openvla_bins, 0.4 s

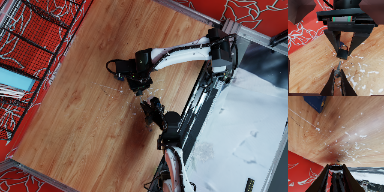R -27 -26 780, -9 50 86, 92 -28 26, 32. L -2 38 773, -66 -60 46, 75 -53 39, 15. Camera 872, 0 -8 -100

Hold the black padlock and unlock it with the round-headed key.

130 134 128 128 128 128 0 128 130 129 128 128 128 0
